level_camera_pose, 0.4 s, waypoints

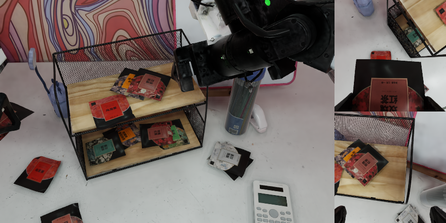R 56 299 405, -33 68 66, 90 3 43, 93. L -296 335 316, 19 89 42, 95 -5 -32, 73. Camera 572, -1 71 70, 100 2 0
R514575351467568566590503543093 L426584329519589542595495468073

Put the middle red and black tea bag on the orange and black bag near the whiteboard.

R507571355479569569597507522094 L425592332520585549595495469067
